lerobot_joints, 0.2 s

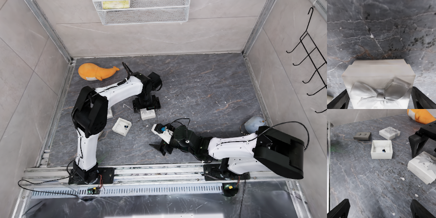R joints 65 73 15 32 0 1, 146 6 88, 38 81 -44, 90 -43 0, 83. L joints -39 122 93 -63 0 -49, 314 53 36, -1 1 -100, 17 -98 -1, 86. Camera -122 -36 829, 49 1 -87, -3 -100 -2
{"right_j1.pos": 65.1, "right_j2.pos": 72.9, "right_j3.pos": 15.0, "right_j4.pos": 31.7, "right_j5.pos": 0.0, "right_j6.pos": 0.5, "right_grip.pos": 88, "left_j1.pos": -38.9, "left_j2.pos": 121.7, "left_j3.pos": 93.3, "left_j4.pos": -62.8, "left_j5.pos": 0.1, "left_j6.pos": -48.8, "left_grip.pos": 91}

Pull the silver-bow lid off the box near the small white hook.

{"right_j1.pos": 65.1, "right_j2.pos": 72.9, "right_j3.pos": 15.0, "right_j4.pos": 31.7, "right_j5.pos": 0.0, "right_j6.pos": 0.5, "right_grip.pos": 90, "left_j1.pos": -38.5, "left_j2.pos": 121.7, "left_j3.pos": 92.0, "left_j4.pos": -61.5, "left_j5.pos": 0.1, "left_j6.pos": -49.8, "left_grip.pos": 86}
